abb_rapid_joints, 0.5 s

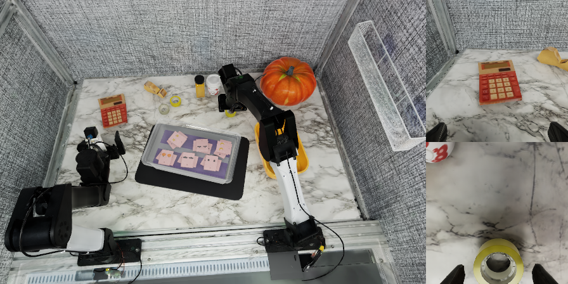R joints 19 143 127 -56 6 18, 532 -144 36, 32 0 -95, -1 -100 0, 60. L joints 2 88 16 60 -5 1, 377 337 118, 97 13 -21, 13 -99 -4, 93. Camera -87 -25 889, 47 -3 -88, -6 -100 0
T_ROB_R: MoveAbsJ [18.8,142.9,126.8,-56.1,6.0,18.0], vmax, fine, tool0;
T_ROB_R: g_MoveTo 59.8;
T_ROB_L: MoveAbsJ [2.2,87.6,15.8,59.7,-5.5,1.3], vmax, fine, tool0;
T_ROB_L: g_MoveTo 93.2;

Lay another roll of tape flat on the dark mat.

T_ROB_R: MoveAbsJ [17.4,131.5,127.5,-71.5,9.7,34.1], vmax, fine, tool0;
T_ROB_R: g_MoveTo 60.4;
